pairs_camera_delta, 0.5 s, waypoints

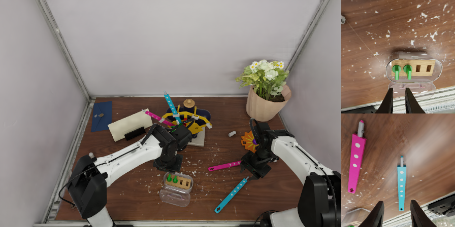R 323 257 830, -17 71 68, 63 61 -48, 39. L -4 229 799, 7 61 79, 97 14 -20, 19. Camera 885, -2 -65 -76

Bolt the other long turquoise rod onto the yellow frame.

R: position x=-4 y=+18 z=+0 rotation rx=-4.5 ry=-1.8 rz=+0.6 grip=+1 | L: position x=-5 y=+10 z=+2 rotation rx=-2.2 ry=-2.5 rz=+1.8 grip=-1
